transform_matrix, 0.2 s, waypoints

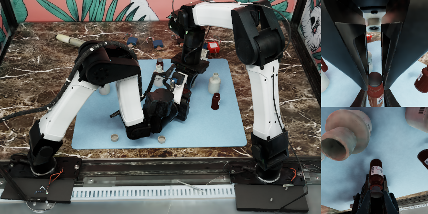R 279 -87 78, -17 9 -98, -50 -87 1, 17. L 274 -85 45, 86 -49 -16, -50 -87 -1, 25. Camera -576 -33 862, 69 2 -72, 3 -100 0
right matrix: 0.851 -0.497 -0.170 0.279 -0.489 -0.868 0.088 -0.087 -0.191 0.009 -0.981 0.078; gripper: 0.017
left matrix: 0.138 -0.496 0.857 0.274 -0.091 -0.868 -0.488 -0.085 0.986 -0.011 -0.165 0.045; gripper: 0.025

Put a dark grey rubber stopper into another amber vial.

right matrix: 0.841 -0.493 -0.222 0.273 -0.497 -0.867 0.041 -0.094 -0.212 0.076 -0.974 0.055; gripper: 0.000
left matrix: 0.137 -0.496 0.857 0.274 -0.091 -0.868 -0.488 -0.085 0.986 -0.011 -0.165 0.045; gripper: 0.000
